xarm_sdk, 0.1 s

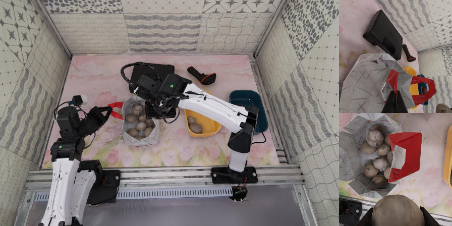R 194 29 238, 27 16 -95, 12 -98 -13, 57. L 229 230 217, 79 -48 -37, 4 -57 82, 4. Camera -188 4 925, 49 -3 -87, -3 -100 1
right.set_servo_cartesian([194.4, 28.6, 237.7, -172.0, -16.3, 4.7])
right.set_gripper_position(518)
left.set_servo_cartesian([228.9, 229.6, 217.1, 114.4, -25.7, 47.8])
left.set_gripper_position(34)

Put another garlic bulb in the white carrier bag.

right.set_servo_cartesian([195.7, 98.9, 233.4, -167.5, -21.1, -2.7])
right.set_gripper_position(480)
left.set_servo_cartesian([228.9, 229.5, 217.2, 114.4, -25.7, 47.8])
left.set_gripper_position(2)
